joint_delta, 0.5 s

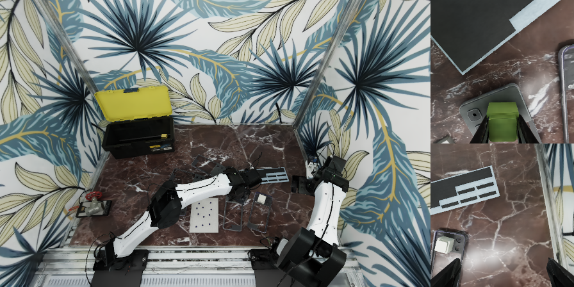R joints -36 68 57 -56 -10 -23, 235 -433 154, 41 -8 -91, -18 -98 1, 93. L joints -65 142 127 -62 -9 -34, 250 -168 36, 22 -13 -97, -51 -86 0, 30. Camera -110 -61 878, 62 -1 -78, -1 -100 0

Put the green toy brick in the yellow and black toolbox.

L510359439525498481489
